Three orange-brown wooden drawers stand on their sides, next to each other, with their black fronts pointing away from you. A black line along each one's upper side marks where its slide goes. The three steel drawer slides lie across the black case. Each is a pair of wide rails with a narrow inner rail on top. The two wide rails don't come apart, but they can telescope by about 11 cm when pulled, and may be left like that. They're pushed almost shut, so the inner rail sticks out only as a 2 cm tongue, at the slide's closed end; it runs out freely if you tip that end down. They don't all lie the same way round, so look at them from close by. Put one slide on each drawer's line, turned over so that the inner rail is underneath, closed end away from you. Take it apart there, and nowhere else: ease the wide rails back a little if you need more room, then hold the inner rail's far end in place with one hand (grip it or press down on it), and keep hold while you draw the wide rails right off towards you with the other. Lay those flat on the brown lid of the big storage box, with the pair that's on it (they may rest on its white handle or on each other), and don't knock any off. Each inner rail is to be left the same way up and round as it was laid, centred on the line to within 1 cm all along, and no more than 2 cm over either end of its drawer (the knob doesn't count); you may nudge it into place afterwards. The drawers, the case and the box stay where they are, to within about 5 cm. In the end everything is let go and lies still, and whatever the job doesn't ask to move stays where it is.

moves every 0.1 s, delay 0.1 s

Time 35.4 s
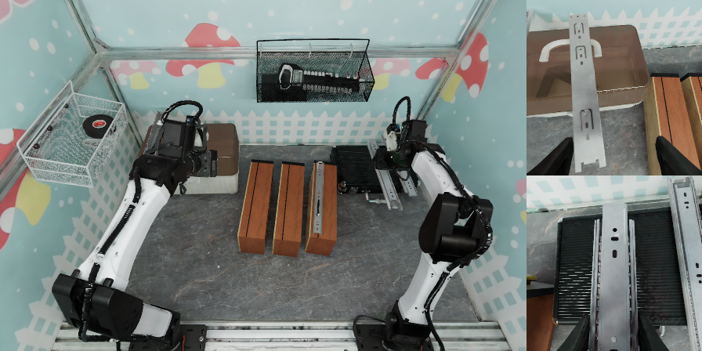C551 R599674410488578561598517498041 L461645377512567573599496488072

R423411466515498542490 L543511455494508469500
R417412475516497546490 L542513468493506461500
R415410480518496549490 L542512479492504456500
R415406484521496550490 L542509485492504453500
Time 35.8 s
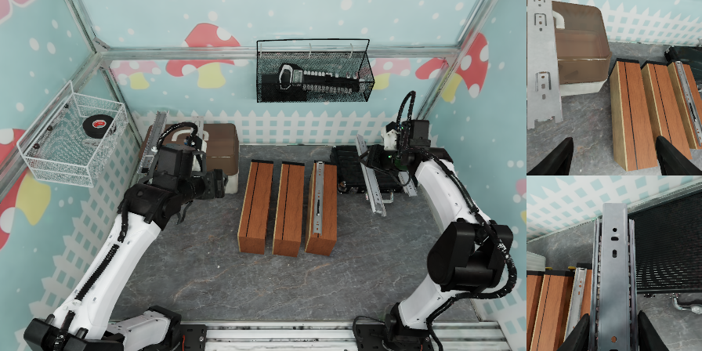C551 R577661399461567563585553496041 L471647363536562570592465483072

R416401485524496550490 L542504488493504452500
R418401482525496551490 L540499489494503451500
R421401479526496553490 L539494490495502451500
R426406474526496554490 L540492492496503450500
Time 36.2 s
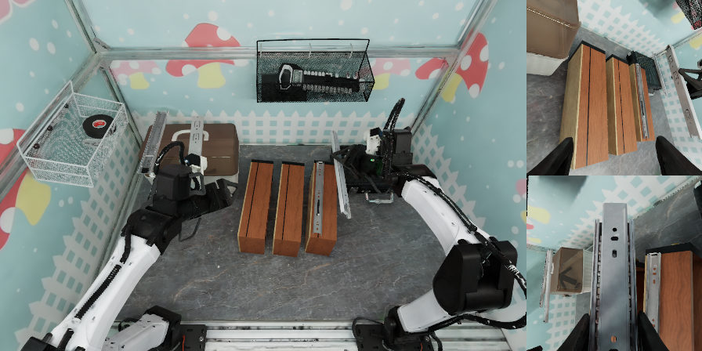C551 R555654394441547566560580497041 L480651359558547567572431487072

R430408471526496556490 L542490493496503450500
R433418468523496554490 L548490498497503450500
R435425465521497553490 L551487503498502451500
R440450466516495538490 L544484508499501458500
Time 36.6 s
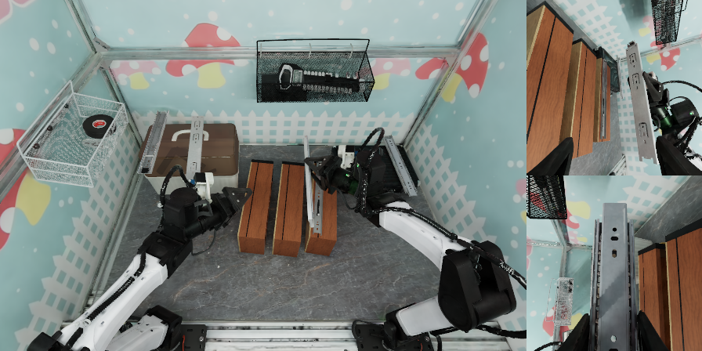C551 R532654386427519566523597497041 L493655356574522564534406492072

R446477470510493524490 L533482511500499464500
R470473482510495516490 L516477509503498475500
R491457494513499514490 L506480505504498483500
R502439500518502514490 L501486501503499491500
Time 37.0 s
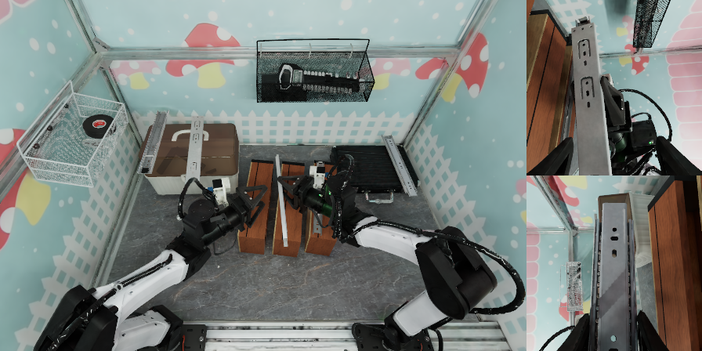C551 R514664377420514558511599490041 L503653358577500564505400495072

R504433500520502514490 L502497500501500495500
R504437499519501513490 L503505499
R503438498518500513490 L503507499
R503441497517500512490 L503510500
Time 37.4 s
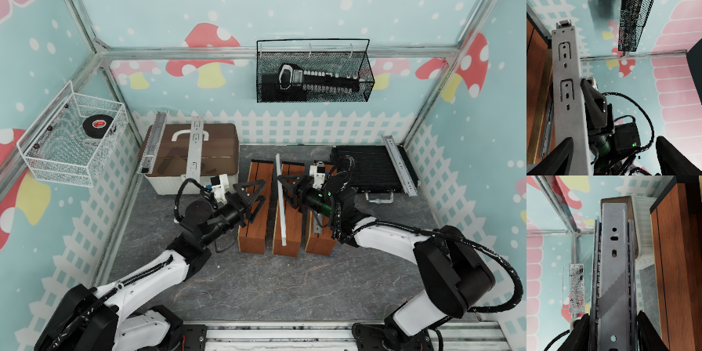C551 R514662377421511560508599492041 L503648358576493565498400491072

R503447497516500510490 L502508500
R502457498513500508490 L502505500
R501471500509500506490
R500484502506500504490
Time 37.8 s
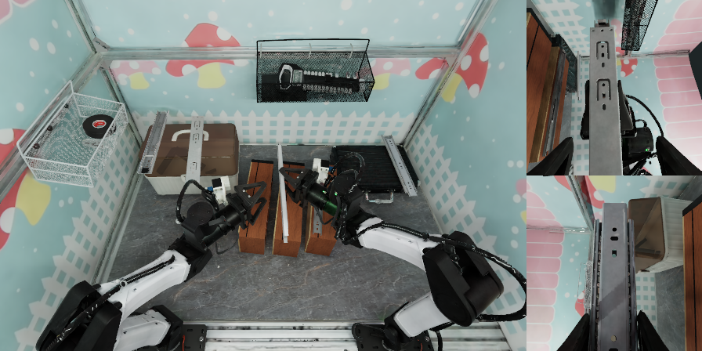C551 R514650376420498561500600504041 L504650359576494565498400493072

R500492502503500502490
R499498501
R499502501
R499504501
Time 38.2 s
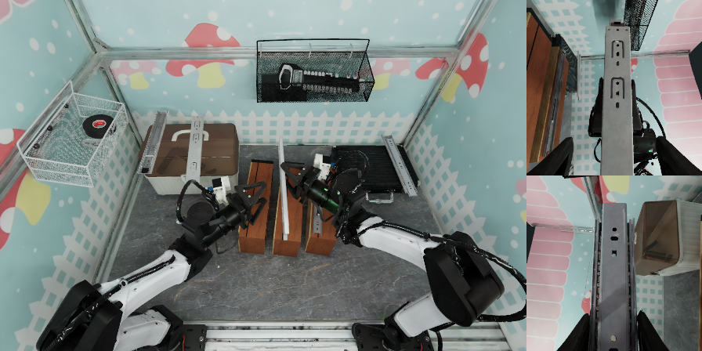C551 R515647377421493561498600508041 L504650359576494565498400493072

R499505501
R499505501
R499505501
R499504501
R499504501
R499504501
R499504501
R499504500
R500503500
hold
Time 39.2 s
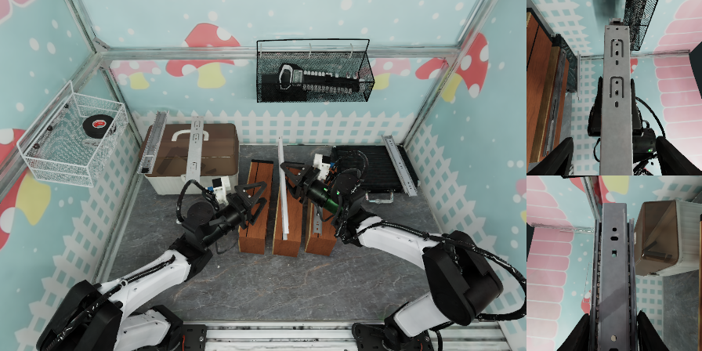C551 R514648377421494561498600507041 L504651359576494565498400493072

hold
L507499505
L514499510
L525495518
L531486525503499499500
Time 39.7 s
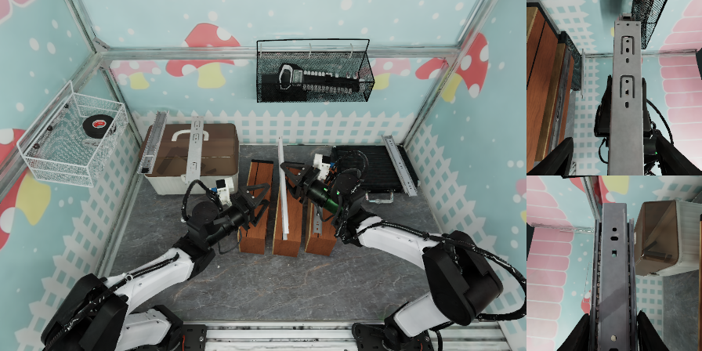C551 R514648377421494561498600507041 L508655360577499563501400497072

L526480523505498498500
L518480519505498498500
L508483511505498498500
R497501497 L505485506504499498500
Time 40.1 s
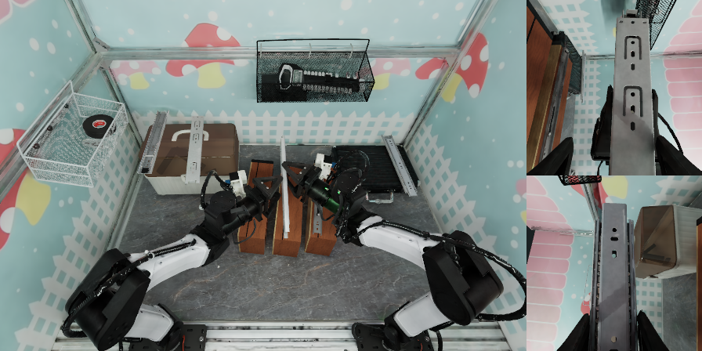C551 R516648378422494562498600507041 L515653366577498564501400496072

R497501497 L502486503504499498500
R497500497 L501487503503499498500
R498500498 L501487503503499498500
L501487503503499498500
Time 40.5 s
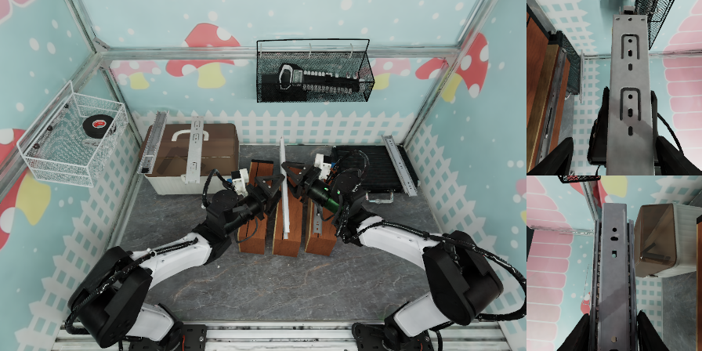C551 R515648378421494562498600507041 L516653367577498564501400496072

L500489502503500498500
L500494501
hold
hold
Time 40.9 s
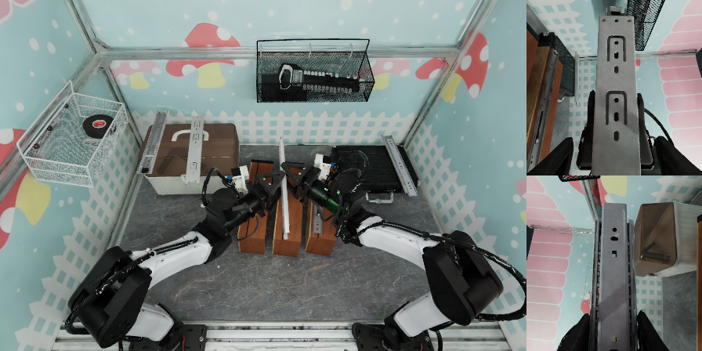C551 R515648377421494561498600507041 L516650367576495564499400493072

hold
L500500501500500500460
L500500500500500500460
L500500500500500500460
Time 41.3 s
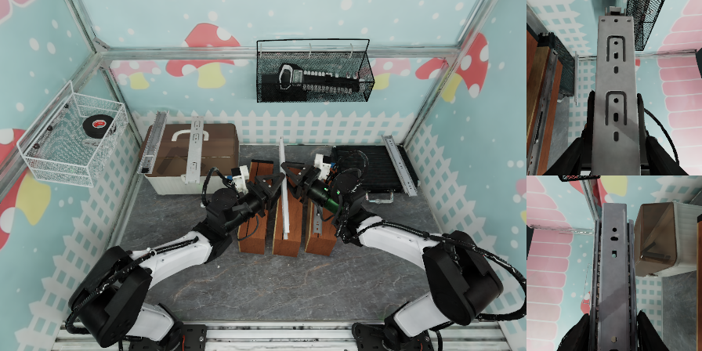C551 R515648377421494561498600507041 L516650367576495564499400493040

L500500500500500500460
L499500500500500500460
L500500500500500500460
R500500500500500500530
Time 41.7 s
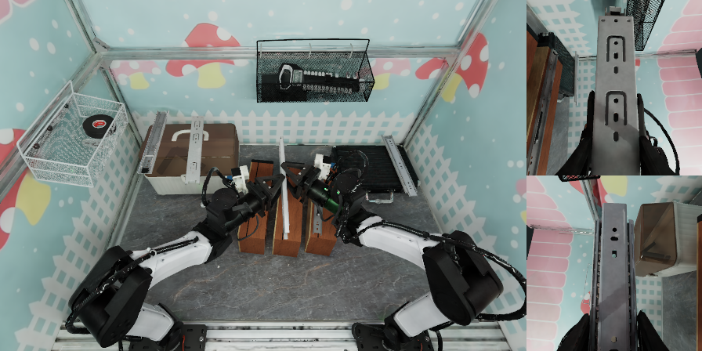C551 R515648377421494561498600507041 L516650367576494564499400493040

R500500500500500500530
R500500500500500500527
R500504500 L499493499
R500504500 L499492499
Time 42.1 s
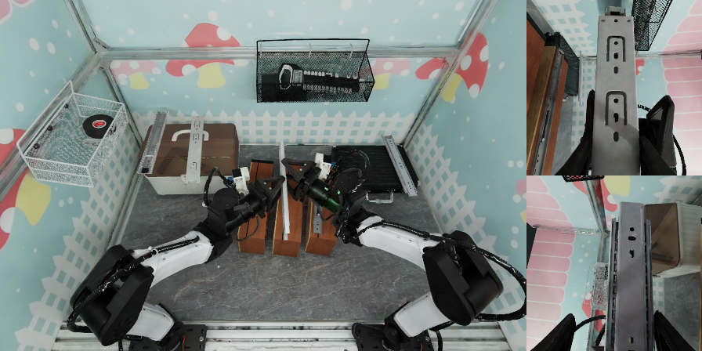C551 R515647377421493561497600508069 L516652368576497565501400495040

R500504500 L499492499
R500504500 L499492499
R508504494 L499492499
R516505487 L499492499
R533508480502498494500 L499493499
R546511476505496490500 L499493499
R544516493511492479500 L500497501501500506490
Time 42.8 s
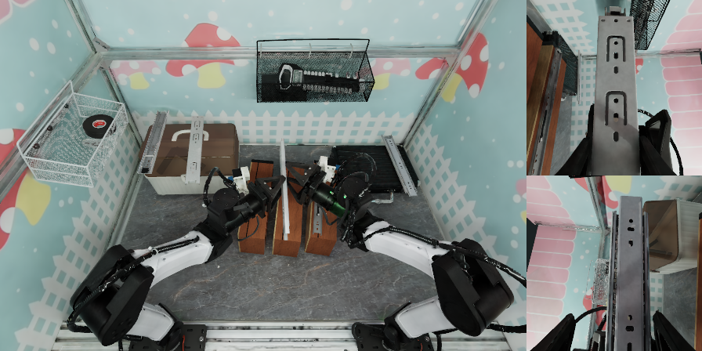C551 R522646372420492560499599511070 L516651367577496564500400494040

R532523507515488470500 L501501503501500513490
R518532517516484463460 L503505506501500526490
R513535520517482461460 L504508509501500536490
R512538520517481460460 L504514510501500544490
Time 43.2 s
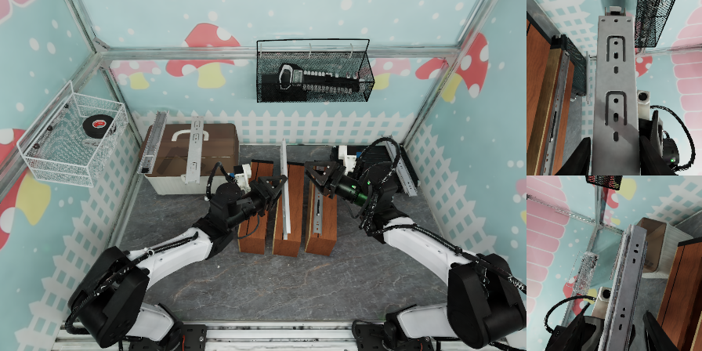C551 R532645377416501554521593530042 L517652369577506564514401493040

R514542520516481459469 L502524509500500549490
R513544521516481459478 L502537507498500553490
R513546521516482459500 L501549507496500556490
R510550521515482459500 L498555507495499558490
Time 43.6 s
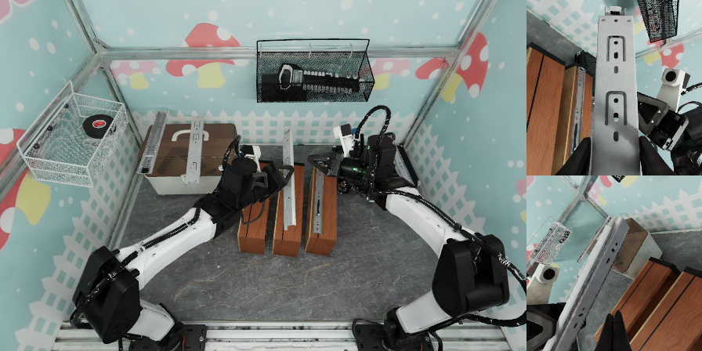C551 R535647389414525544549564559000 L521650374567535566555418487040

R510551522514483459500 L494553506496498558490
R509552525514484459500 L491546506498498557490
R508551526514485458500 L488541506500498557490
R507551526514485458500 L486546506500498555490
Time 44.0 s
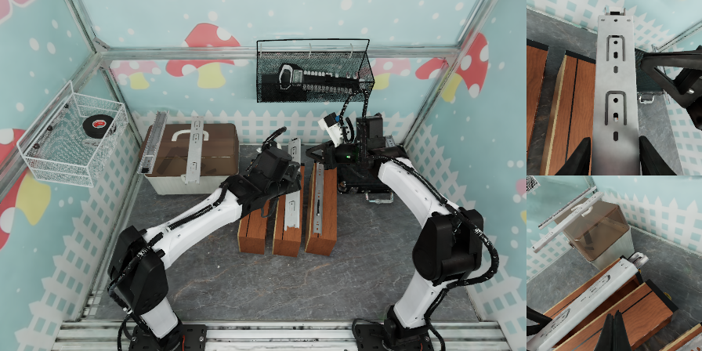C551 R535654401421546541557528578000 L524659377543562566587453487040

R505551525514484458500 L483553505499498553490
R499553524512486461500 L480561502496498541490
R495555524510488465500 L478563499494498530490
R492554517503492474500 L478555497494497520490
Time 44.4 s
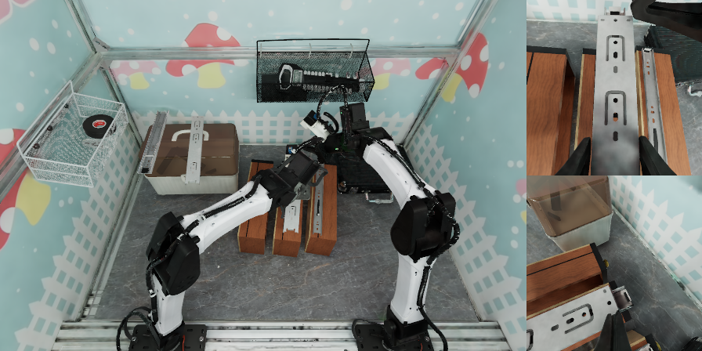C551 R532661412435562544549490587000 L525673379520573565598487485040

R490550511499495482500 L482549497494497514490
R490544506495498489500 L486540499496497511490
R489538505494500493500 L488533500497498509490
R490533504494501496500 L488525499497498508490
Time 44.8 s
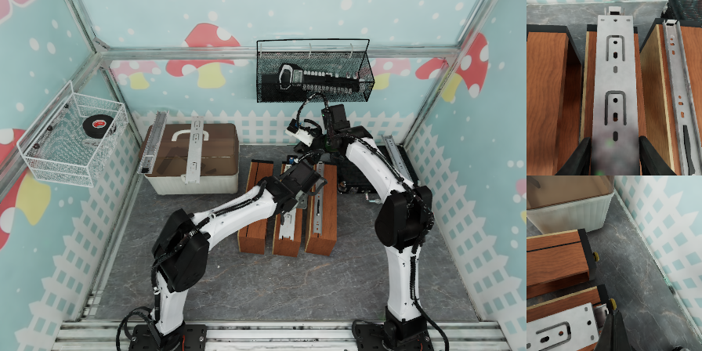C551 R527669417442568544543480588000 L523681378515576563599492485040

R492531503493501497500 L488520499498498508490
R497527501493501497500 L488518499498497508490
R500523501494501498500 L487518498497497508490
R503522498493502498500 L486519498497497509490
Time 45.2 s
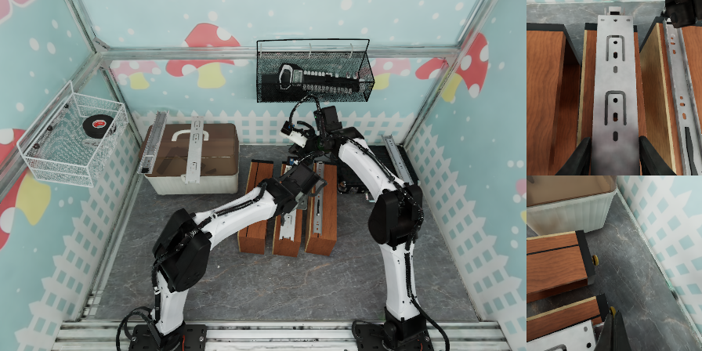C551 R524672418442569544542479588000 L524682379516575564599491485040

R503521497493501498500 L486520497497497509490
R503521497493501498500 L487518497497498508490
R502521496493501498500 L488514497497498507490
R503520496493501498500 L492507498498499504490
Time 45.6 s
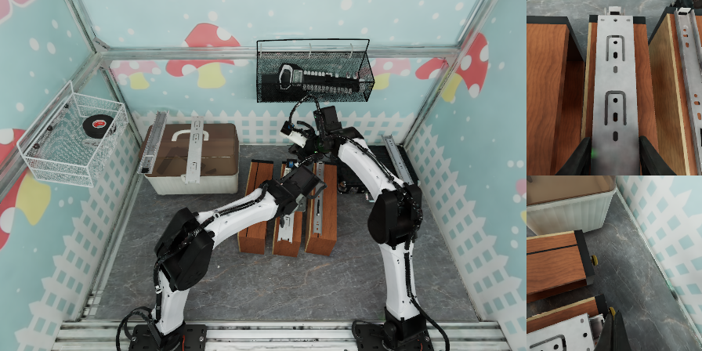C551 R524673418443570543542480589000 L521686378511578562599497487040

R503515496495501499500 L495502499
R502509497496501499500 L498499500
R502504498 L499499501
R502504498 L499498500
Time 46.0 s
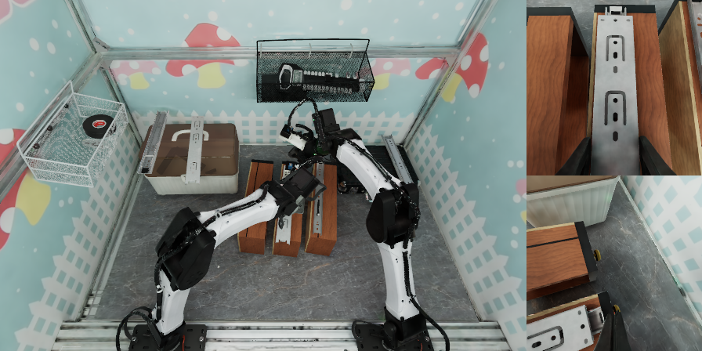C551 R525676418444572540542483589000 L520687378509578562599499487040

R501502499
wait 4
L501498500
L501498500
L501498500
L501498500
L501498500
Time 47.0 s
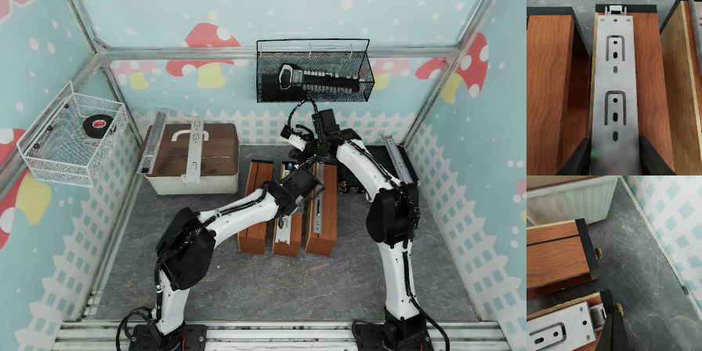C551 R525677417444573540542484589000 L520687378509578562599499488040

hold
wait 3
R498503499
R497507498
R496514497
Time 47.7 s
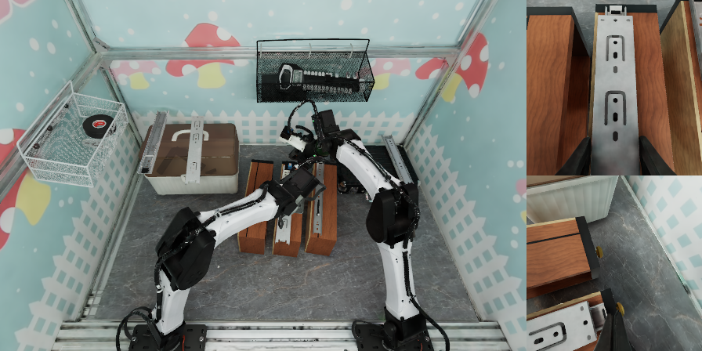C551 R525679417444573539542485589000 L520687378509578562599499488040

R494514498
R493508500504500502500
R493506501504500502500
R494506500
